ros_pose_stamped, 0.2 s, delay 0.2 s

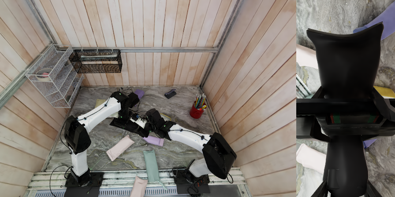R 251 8 146, 29 74 -61, 93 -38 -2, 52. L 282 91 147, 2 13 -99, 94 -34 -2, 57. Camera -122 -52 880, 64 -2 -77, -2 -100 0
right_pose: {position: {x: 0.2506, y: 0.0076, z: 0.1456}, orientation: {x: -0.745, y: -0.498, z: -0.364, w: 0.254}}
right_gripper: {position: 0.0516}
left_pose: {position: {x: 0.2824, y: 0.0912, z: 0.1469}, orientation: {x: -0.818, y: -0.571, z: -0.047, w: 0.046}}
left_gripper: {position: 0.0566}

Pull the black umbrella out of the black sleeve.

right_pose: {position: {x: 0.2444, y: -0.0070, z: 0.1495}, orientation: {x: -0.747, y: -0.493, z: -0.368, w: 0.252}}
right_gripper: {position: 0.0108}
left_pose: {position: {x: 0.2904, y: 0.1112, z: 0.1548}, orientation: {x: -0.807, y: -0.586, z: -0.062, w: 0.046}}
left_gripper: {position: 0.0515}
